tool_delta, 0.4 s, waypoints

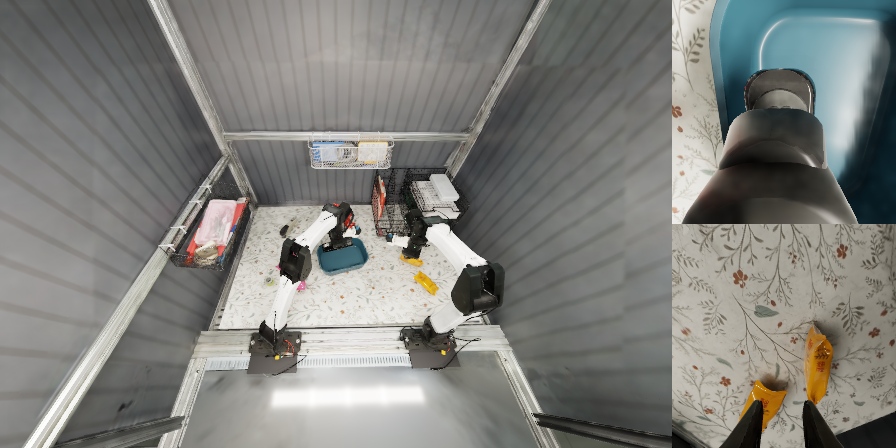R 322 747 431, 1 100 9, 45 -9 89, 26. L 10 789 510, 8 100 3, 28 1 -96, 36. Camera 882, 0 78 63, 100 0 0

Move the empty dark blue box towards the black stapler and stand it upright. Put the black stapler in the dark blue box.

R482502494500503507501 L499500557500503504490
